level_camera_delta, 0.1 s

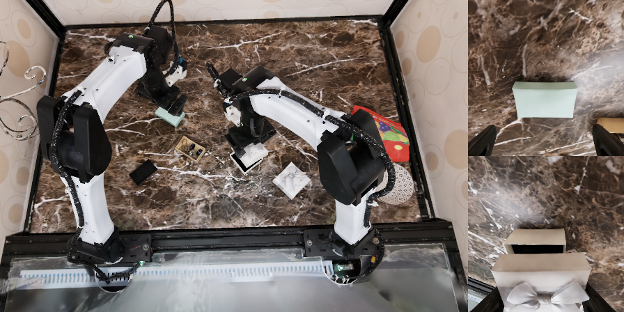R 32 734 256, -2 98 -21, 82 13 56, 75. L -212 743 393, -1 100 -1, 85 0 -53, 94. Camera 811, -1 95 30, 100 1 0

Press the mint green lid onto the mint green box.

R499500500500499500497 L501499501500500500501
